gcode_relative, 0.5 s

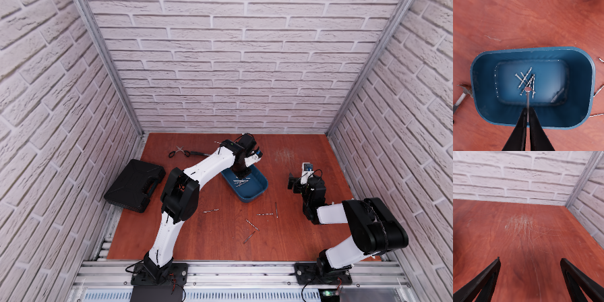R 386 -297 91, 93 -9 -36, -5 -99 10, 89. L 387 -12 114, 24 -20 -95, -84 -53 -10, 2. Camera -115 71 882, 64 -1 -77, -1 -100 1

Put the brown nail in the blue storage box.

T1 G91 G1 X0.0 Y0.0 Z0.0 A0.0 B0.0 C0.0 S89.0
T2 G91 G1 X-0.5 Y0.5 Z0.6 A0.0 B0.3 C0.1 S1.3
